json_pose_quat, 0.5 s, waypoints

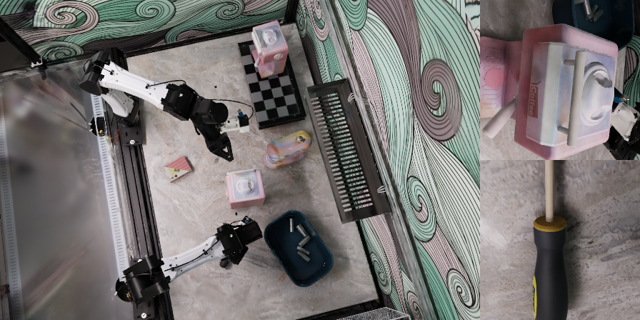R 316 -222 75, 1 -14 -99, 76 -64 10, 39. L 347 68 237, 43 -62 -66, 12 -68 72, 28. Camera 343 -236 1417, 3 23 -97, 99 -13 0
{"right": {"position": [0.316, -0.222, 0.075], "rotation": [0.065, 0.905, 0.420, -0.025], "gripper": 0.039}, "left": {"position": [0.347, 0.068, 0.237], "rotation": [0.373, 0.900, 0.141, 0.178], "gripper": 0.028}}

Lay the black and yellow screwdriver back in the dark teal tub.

{"right": {"position": [0.316, -0.221, 0.075], "rotation": [0.065, 0.905, 0.419, -0.024], "gripper": 0.040}, "left": {"position": [0.358, 0.072, 0.253], "rotation": [0.368, 0.912, 0.088, 0.159], "gripper": 0.027}}
